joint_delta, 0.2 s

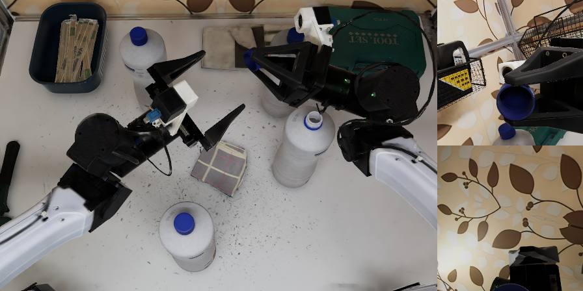R joints 17 91 56 60 -57 102, 348 -55 366, 23 94 24, 22 19 -96, 30. L joints -37 79 45 45 18 14, 318 5 350, 55 -81 20, -75 -59 -30, 90. Camera -1 -2 854, 40 1 -92, 0 -100 -1

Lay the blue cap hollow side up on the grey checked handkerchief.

R500500500500500500484 L499501499505505499499
